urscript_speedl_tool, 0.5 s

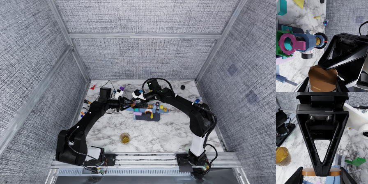R -31 655 432, -90 40 -18, -22 -6 97, 55. L -51 655 428, 90 36 22, 36 -93 4, 39. Camera 878, 0 78 63, 100 0 0

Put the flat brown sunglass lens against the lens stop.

speedl(in_tool([0.000, 0.000, 0.000, 0.00, 0.00, 0.00]), a=5) # right
rq_move(143) # right
speedl(in_tool([0.000, 0.000, 0.000, 0.00, 0.00, 0.00]), a=5) # left
rq_move(117) # left
